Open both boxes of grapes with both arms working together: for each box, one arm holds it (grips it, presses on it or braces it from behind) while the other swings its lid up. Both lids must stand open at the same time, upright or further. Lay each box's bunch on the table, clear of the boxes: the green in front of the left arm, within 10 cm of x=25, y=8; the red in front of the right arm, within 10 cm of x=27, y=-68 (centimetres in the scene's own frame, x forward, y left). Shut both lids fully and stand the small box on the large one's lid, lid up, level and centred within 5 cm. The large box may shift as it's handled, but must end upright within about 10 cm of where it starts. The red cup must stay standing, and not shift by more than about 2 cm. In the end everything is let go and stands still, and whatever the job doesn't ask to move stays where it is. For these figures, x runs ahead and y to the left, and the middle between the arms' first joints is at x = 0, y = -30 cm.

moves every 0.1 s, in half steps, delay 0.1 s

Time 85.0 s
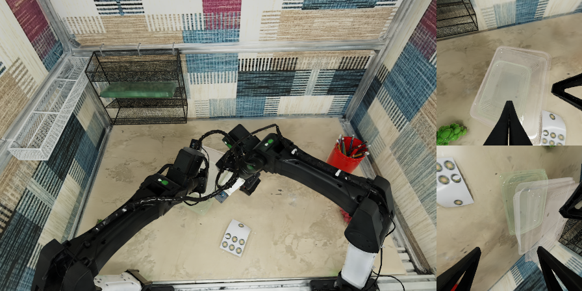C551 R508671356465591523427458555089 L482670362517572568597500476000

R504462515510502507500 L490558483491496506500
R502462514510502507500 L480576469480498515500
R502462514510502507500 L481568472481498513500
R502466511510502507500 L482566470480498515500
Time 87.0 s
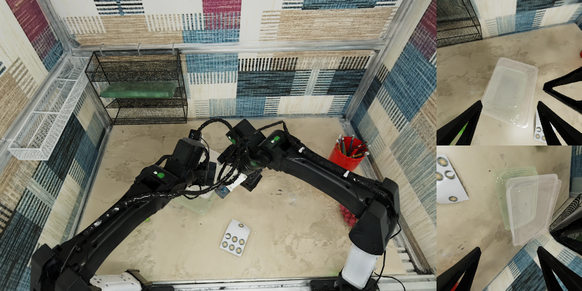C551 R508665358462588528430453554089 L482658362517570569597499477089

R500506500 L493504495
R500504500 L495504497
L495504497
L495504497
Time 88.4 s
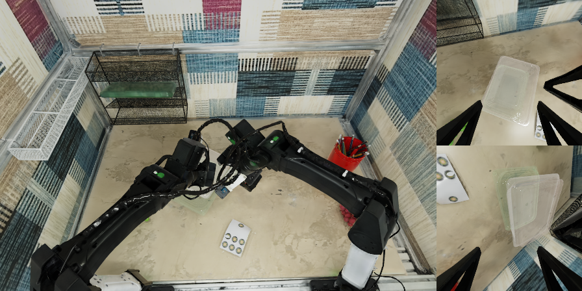C551 R508666358463589528430454554089 L481658361515571569598500478089

L417492478
L400500468
L403510463494508505500
L433520467492512504500
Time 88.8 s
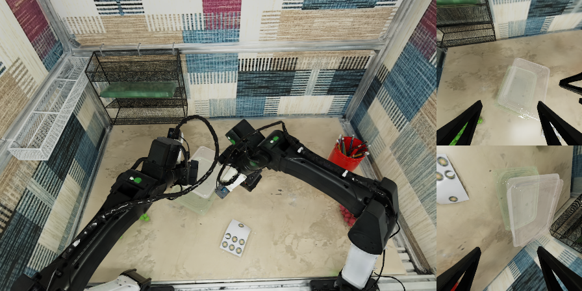C551 R508666358463589528430454554089 L465652359512567573599499484089

L460526474489516505500
L489530480489516502500
L505530486489514502500
L508526489492512501500
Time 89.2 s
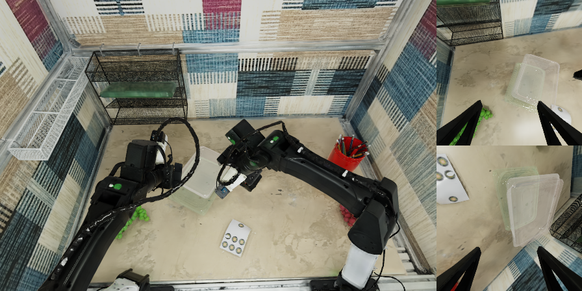C551 R508666358463589528430454554089 L459653357513569571598500482089

L506524492494510501500
L505524493494508501500
L505522493494506501500
L502516497
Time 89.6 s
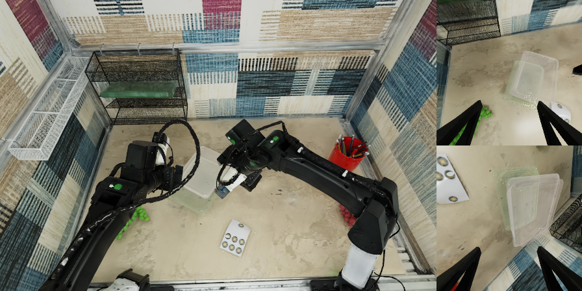C551 R508666358463589528430454554089 L459654356515570570598500479089

L501508498
L500504500
hold
hold
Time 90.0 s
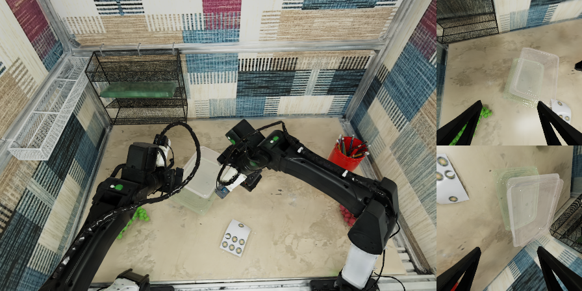C551 R508666358463589528430454554089 L460656356516571568597500478089

hold
hold
hold
hold
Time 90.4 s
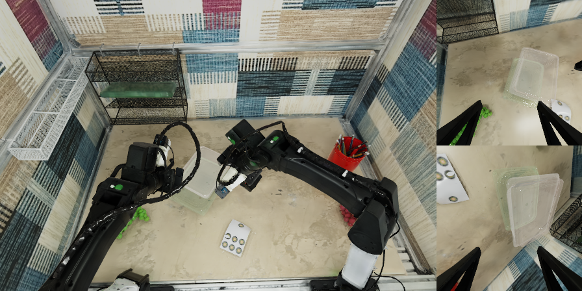C551 R508666358463589528430454554089 L460656356516571568597500477089

hold
hold
hold
hold
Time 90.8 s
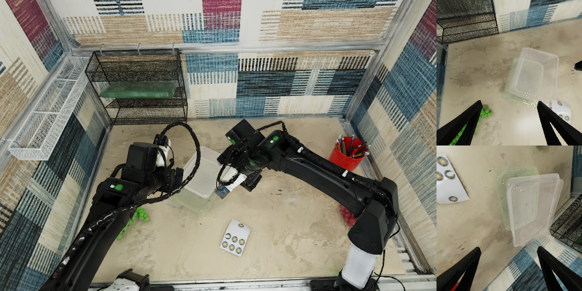C551 R508666358463589528430454554089 L460656356516571568597500477089

hold
hold
hold
hold
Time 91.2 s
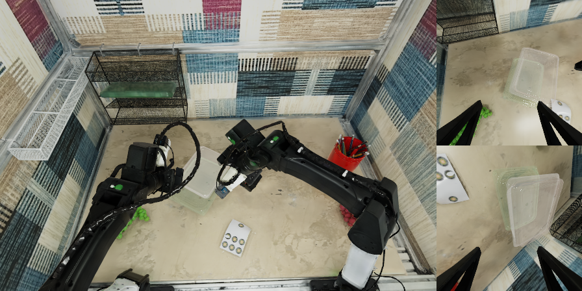C551 R508666358463589528430454554089 L460656356516571568597500477089

done
